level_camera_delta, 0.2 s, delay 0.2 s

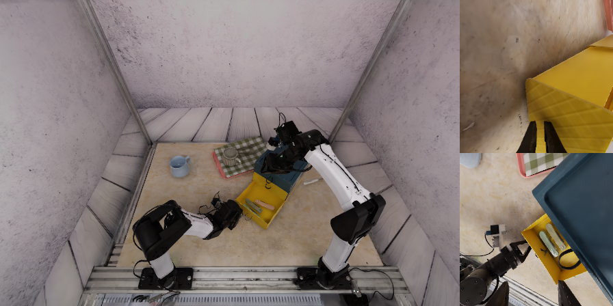R 153 636 462, -43 89 15, 90 40 18, 47. L 45 868 397, 49 65 58, 43 -76 49, 6. Camera 903, 0 75 66, 100 0 0

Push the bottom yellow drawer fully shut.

R617477572472586532501 L564499576501499498501
